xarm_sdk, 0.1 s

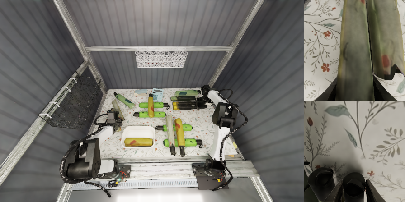R 485 -386 28, 14 1 -99, -99 2 -14, 33. L 334 362 42, 55 27 -79, 47 -88 3, 43. Camera -53 57 795, 63 -1 -77, -2 -100 -1
right.set_servo_cartesian([485.0, -385.8, 27.5, -172.0, 0.6, -90.8])
right.set_gripper_position(311)
left.set_servo_cartesian([333.9, 361.8, 42.0, 177.8, -37.7, 29.7])
left.set_gripper_position(400)

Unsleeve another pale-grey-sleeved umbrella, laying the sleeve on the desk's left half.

right.set_servo_cartesian([489.6, -384.2, 22.2, -171.1, 1.7, -90.3])
right.set_gripper_position(0)
left.set_servo_cartesian([317.8, 365.1, 24.6, 180.5, -34.2, 29.0])
left.set_gripper_position(42)
